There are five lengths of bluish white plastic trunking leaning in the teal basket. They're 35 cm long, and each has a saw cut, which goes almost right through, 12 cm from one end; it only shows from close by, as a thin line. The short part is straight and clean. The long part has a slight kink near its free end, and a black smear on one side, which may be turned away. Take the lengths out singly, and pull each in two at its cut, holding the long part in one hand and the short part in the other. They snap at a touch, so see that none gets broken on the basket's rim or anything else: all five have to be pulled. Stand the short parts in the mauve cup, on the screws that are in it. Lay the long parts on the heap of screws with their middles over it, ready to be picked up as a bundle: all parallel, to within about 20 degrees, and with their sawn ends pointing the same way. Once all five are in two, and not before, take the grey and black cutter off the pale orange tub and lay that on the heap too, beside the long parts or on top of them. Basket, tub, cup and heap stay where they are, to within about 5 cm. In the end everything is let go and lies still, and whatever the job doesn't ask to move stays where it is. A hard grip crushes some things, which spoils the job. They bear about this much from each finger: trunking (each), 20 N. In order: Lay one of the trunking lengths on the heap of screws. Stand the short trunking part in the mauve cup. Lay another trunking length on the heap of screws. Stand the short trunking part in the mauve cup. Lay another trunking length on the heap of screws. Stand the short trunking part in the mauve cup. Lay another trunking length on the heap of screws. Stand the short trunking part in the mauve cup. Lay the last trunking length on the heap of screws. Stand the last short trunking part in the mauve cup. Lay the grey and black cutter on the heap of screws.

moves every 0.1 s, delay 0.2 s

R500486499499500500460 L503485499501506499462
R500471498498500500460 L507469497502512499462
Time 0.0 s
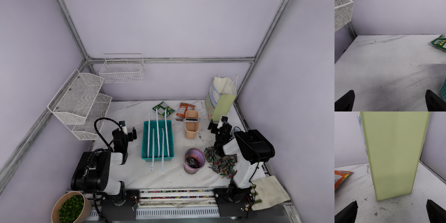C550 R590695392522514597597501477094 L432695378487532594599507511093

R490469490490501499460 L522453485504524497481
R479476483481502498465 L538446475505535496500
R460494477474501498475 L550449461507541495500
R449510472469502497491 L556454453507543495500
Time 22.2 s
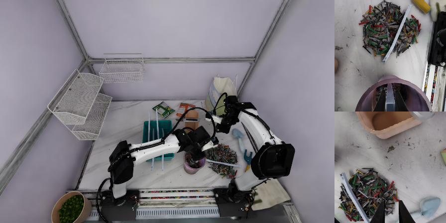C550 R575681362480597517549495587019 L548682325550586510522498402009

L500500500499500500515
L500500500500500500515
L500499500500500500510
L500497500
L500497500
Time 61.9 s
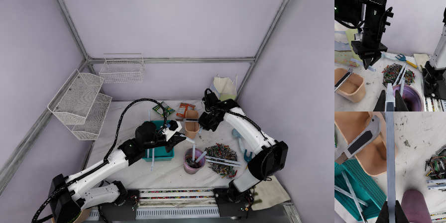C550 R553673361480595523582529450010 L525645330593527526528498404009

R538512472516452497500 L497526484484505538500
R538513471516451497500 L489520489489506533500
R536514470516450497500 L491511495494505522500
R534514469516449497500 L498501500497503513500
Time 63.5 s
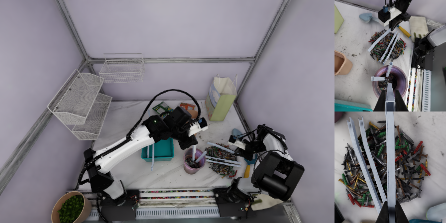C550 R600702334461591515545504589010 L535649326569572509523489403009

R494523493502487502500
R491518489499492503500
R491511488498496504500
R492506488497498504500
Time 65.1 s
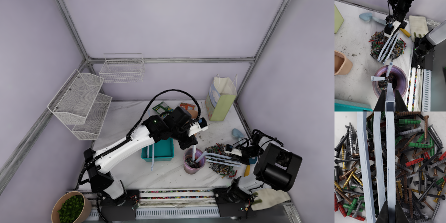C550 R599713331457590509525502597010 L535649326569572509523489403010

hold
hold
hold
hold
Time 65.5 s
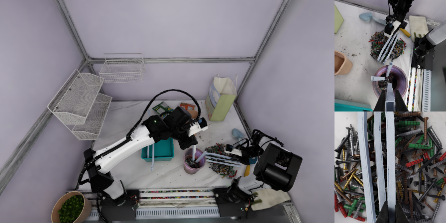C550 R598713331456589510525502597010 L535649326569572509523489403010

hold
R501500501500500500510 L502511503502500498500
R501500501500500500510 L504522506503500496500
R501500501500500499507 L504541508504501495500
L503547509505500493500
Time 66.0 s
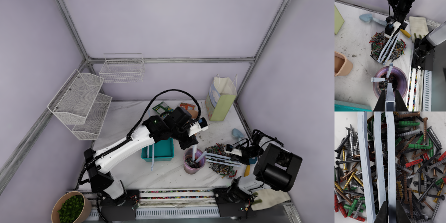C550 R598713331456589510525502597015 L535650326569571509523490403010

R500493500 L501542508505500492500
R499486499 L499536507504500493500
R499476500499501500500 L498526507504500494500
R500468502497501501500 L497522504503500495500
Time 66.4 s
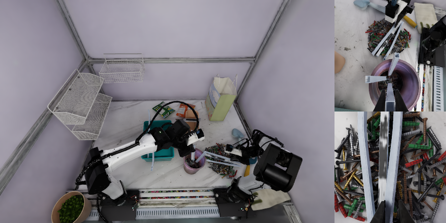C550 R598712331456589510525501597019 L535671326568573508522490403010

R504458520494509502500 L495518501501500497500
R505452534491517503500 L492517499499500499500
R507450547490521503500 L493508500
R506453551490522503500 L494503500
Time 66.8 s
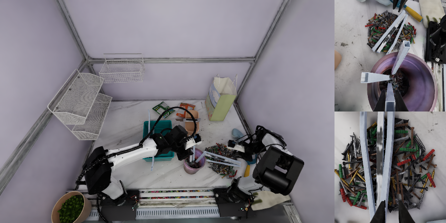C550 R600702335457590512529501596019 L534681327568573509522491403010

R501455552489525503500 L495502499
R496454553489528503500 L495502498
R476459548491534503500 L494502498
R459466542493539502500 L494502498
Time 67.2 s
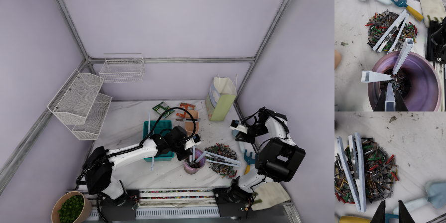C550 R604685354461590517547504588019 L534682327569572509522491403010

R445482525494534501500 L495502498
R445489517499528499500 L497501498
R458496507501517497500 L498502498
R468504499500508497500 L498502498
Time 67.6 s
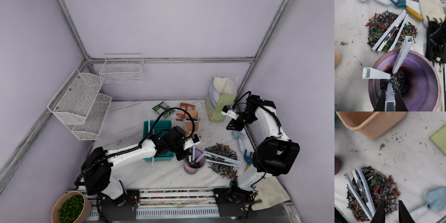C550 R588676364463591520567512573019 L533682327570571509522490403010

R485505503501504497500 L498502498
R496504507502503497500 L499502499
R502499509504503497500 L499502499
R503498509504502497500
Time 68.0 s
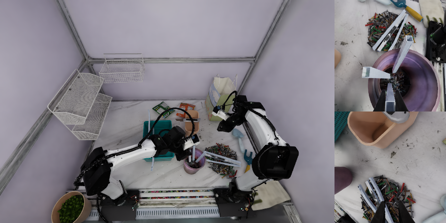C550 R577677362465592518572514568019 L533682327570571509522490403010

R503498509504502497500 L499501499
R503498508504501497500
R502498508504501497500
R501498505503501498500
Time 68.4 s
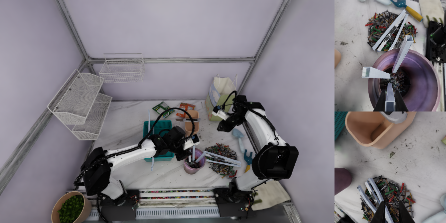C550 R577677363466592519573513567019 L533682327570571509522490403010

R500498503
hold
hold
hold
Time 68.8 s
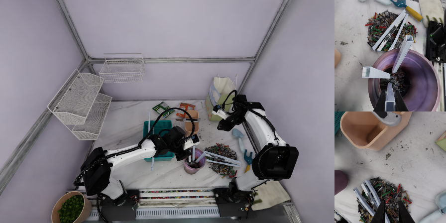C550 R578677364468592523574510566019 L533682327570571509522490403010

hold
L499501500500500500515
L500501500500500500515
R495483493501500501500 L502499501501500499509
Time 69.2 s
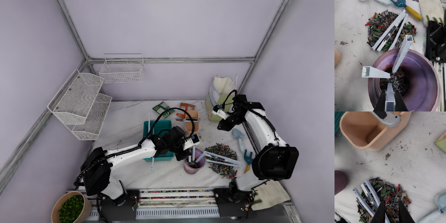C550 R578677364468592523574509566019 L532683327569572508522490403012

R492467488502501502500 L504496503502500498500
R474457477505506509500 L502491502
R459453471508512516500 L500486502
R446459461508515521500 L493476499501500499500
